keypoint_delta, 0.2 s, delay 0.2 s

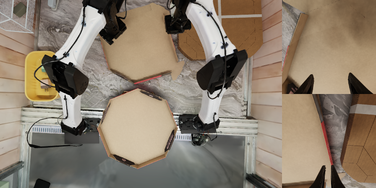R 148 651 303, 0 100 0, 100 0 10, 12. L -122 665 286, 1 100 2, 70 -2 71, 58. Camera 739, 0 100 2, 100 0 0

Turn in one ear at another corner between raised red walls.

R526489457513499500489499491 L499547497498503498493498489
